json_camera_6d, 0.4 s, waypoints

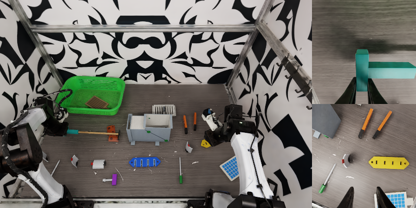R 240 146 789, -19 26 95, 90 -33 27, 32. L -491 160 930, -3 52 85, 100 5 0, 15. Camera 884, 1 -62 -79
{"right": {"position": [0.240, 0.146, 0.789], "rotation": [-0.384, -0.906, 0.176, 0.904, -0.331, 0.271], "gripper": 0.032}, "left": {"position": [-0.491, 0.160, 0.930], "rotation": [0.046, -0.854, 0.519, 0.999, 0.053, 0.000], "gripper": 0.015}}

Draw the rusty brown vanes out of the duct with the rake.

{"right": {"position": [0.240, 0.146, 0.789], "rotation": [-0.384, -0.906, 0.176, 0.904, -0.331, 0.271], "gripper": 0.032}, "left": {"position": [-0.495, 0.138, 0.921], "rotation": [0.038, -0.892, 0.451, 0.999, 0.043, 0.000], "gripper": 0.000}}
